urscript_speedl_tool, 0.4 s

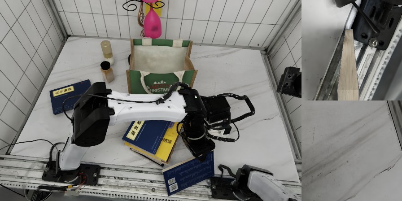R 385 422 335, 19 75 63, 96 -1 -28, 0. L 169 635 191, 28 87 -39, 32 -47 -82, 10. Camera 742, 0 84 55, 100 -1 0

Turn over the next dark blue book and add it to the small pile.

speedl(in_tool([0.000, 0.000, 0.000, 0.00, 0.00, 0.00]), a=5) # right
rq_move(255) # right
speedl(in_tool([-0.006, 0.024, -0.047, 0.01, -0.05, -0.04]), a=5) # left
rq_move(255) # left
